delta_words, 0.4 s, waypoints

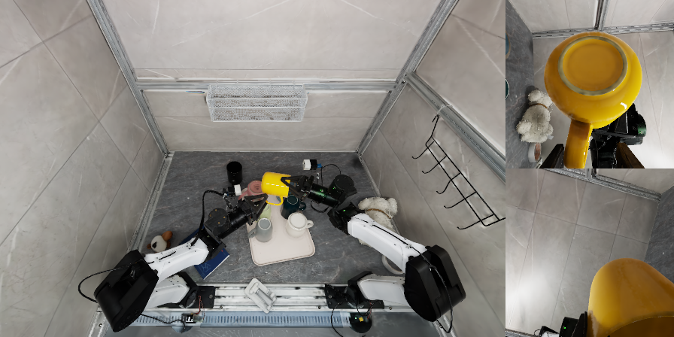R 115 579 425, -92 -6 39, 4 97 24, 7. L 43 627 376, 82 -10 57, -5 -99 -11, 42. Camera 891, 0 77 64, 100 0 0

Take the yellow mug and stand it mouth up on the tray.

R right 2 up 3 away 1 tipnear 4 tipleft 3 close 7 L left 4 down 1 near 11 tipaway 2 cw 2 tipleft 1 close 1
